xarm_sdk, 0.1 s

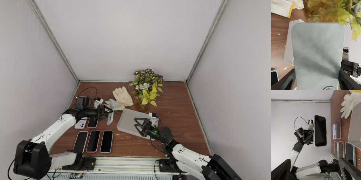R 198 -61 202, 50 87 2, 1 1 -100, 87. L 272 126 183, 24 -83 -50, 0 -52 86, 75. Camera -111 -77 880, 65 3 -76, 2 -100 -2
right.set_servo_cartesian([197.9, -61.3, 201.7, -88.9, -0.3, -29.8])
right.set_gripper_position(782)
left.set_servo_cartesian([271.7, 125.7, 183.0, 120.4, -7.4, 11.8])
left.set_gripper_position(677)

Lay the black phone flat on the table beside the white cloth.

right.set_servo_cartesian([197.8, -63.1, 190.0, -91.0, 0.2, -29.8])
right.set_gripper_position(780)
left.set_servo_cartesian([281.1, 144.5, 172.0, 125.6, -6.4, 8.4])
left.set_gripper_position(312)
